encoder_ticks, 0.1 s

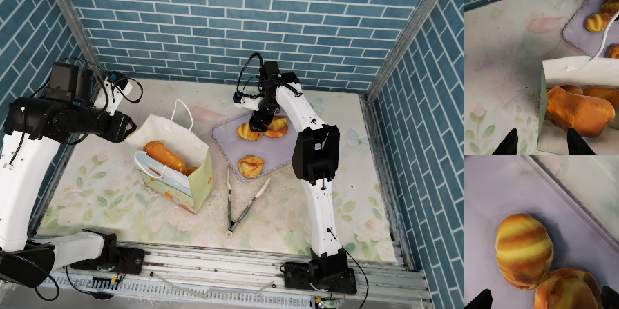R joints 19 141 133 -65 -9 -57, 506 -103 87, 21 25 -95, 96 -25 15, 90. L joints -7 68 87 -72 9 11, 268 243 315, 57 -23 -79, -37 -93 0, 44. Camera -154 -47 884, 53 2 -85, 8 -100 2
2265,3649,3566,1303,1944,1403,90,1966,2817,3039,1228,2150,2171,44

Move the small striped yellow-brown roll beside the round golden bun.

2272,3659,3578,1259,1932,1390,89,1966,2817,3039,1228,2150,2171,45
